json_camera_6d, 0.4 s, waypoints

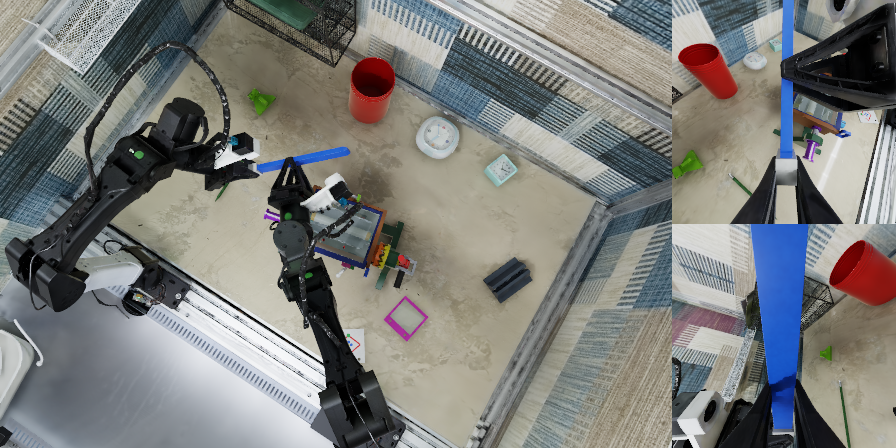R -85 -115 949, -6 -96 27, 36 23 90, 23. L -172 -110 980, 77 12 62, 7 96 -28, 17. Camera 1189, 0 -18 -98
{"right": {"position": [-0.085, -0.115, 0.949], "rotation": [0.930, -0.151, -0.335, 0.362, 0.233, 0.902], "gripper": 0.023}, "left": {"position": [-0.172, -0.110, 0.980], "rotation": [0.629, -0.255, -0.734, 0.067, 0.959, -0.276], "gripper": 0.017}}

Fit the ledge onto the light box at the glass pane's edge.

{"right": {"position": [-0.085, -0.115, 0.949], "rotation": [0.934, -0.146, -0.328, 0.354, 0.225, 0.908], "gripper": 0.037}, "left": {"position": [-0.173, -0.110, 0.979], "rotation": [0.631, -0.251, -0.734, 0.060, 0.959, -0.277], "gripper": 0.000}}
